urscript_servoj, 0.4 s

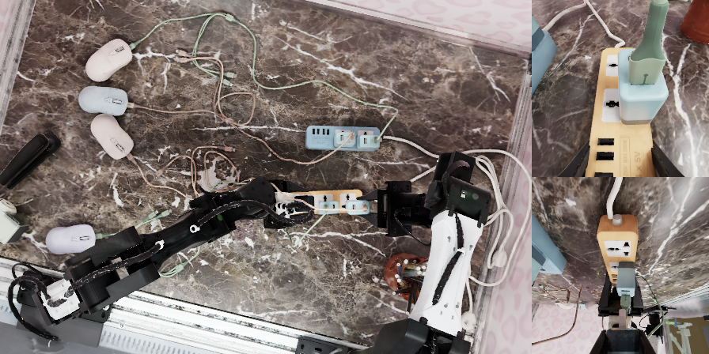R joints -8 114 95 -85 -36 62, 339 -250 139, -12 62 -78, -97 -25 -4, 26. L joints -49 127 68 25 22 15, 320 -147 24, 23 -81 -54, -96 -28 0, 50. Camera 305 -52 1169, 4 0 -100, 24 -97 1
servoj([-0.1430, 1.9909, 1.6576, -1.4860, -0.6341, 1.0839]) # right
rq_move(185) # right
servoj([-0.8479, 2.2251, 1.1944, 0.4304, 0.3771, 0.2578]) # left
rq_move(122) # left

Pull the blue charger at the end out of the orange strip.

servoj([-0.1336, 1.9726, 1.6799, -1.5222, -0.6699, 1.1189]) # right
rq_move(255) # right
rq_move(234) # left
